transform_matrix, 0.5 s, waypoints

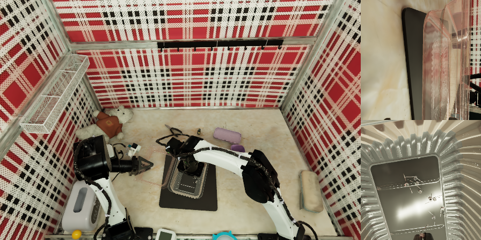R 255 54 73, 11 -6 -99, -37 -93 2, 3. L 295 261 49, 21 -90 -39, -9 -41 91, 47. Camera -148 64 899, 66 5 -75, 5 -100 -3
right matrix: 0.922 -0.374 0.106 0.255 -0.369 -0.927 -0.060 0.054 0.121 0.016 -0.993 0.073; gripper: 0.003
left matrix: 0.973 -0.085 0.215 0.295 0.161 -0.413 -0.896 0.261 0.165 0.907 -0.388 0.049; gripper: 0.047

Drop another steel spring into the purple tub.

right matrix: 0.982 -0.124 0.140 0.274 -0.123 -0.992 -0.020 0.018 0.141 0.002 -0.990 0.121; gripper: 0.001
left matrix: 0.973 -0.083 0.214 0.295 0.162 -0.412 -0.897 0.261 0.163 0.907 -0.387 0.049; gripper: 0.048
